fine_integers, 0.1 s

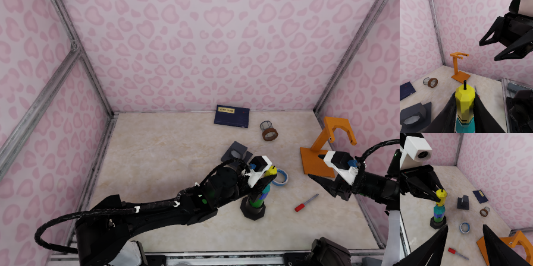R 192 -249 342, 67 60 -44, 74 -56 37, 61. L 207 -129 284, 42 -90 -7, -91 -42 1, 27. Camera -108 85 871, 63 -1 -78, -1 -100 0
19247,-24916,34157,-21309,-13749,-15681,6075,20701,-12946,28420,15896,-9987,14668,2689

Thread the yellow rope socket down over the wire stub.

19247,-24913,34157,-21284,-13766,-15708,6120,20774,-12911,28232,15689,-9775,14740,0
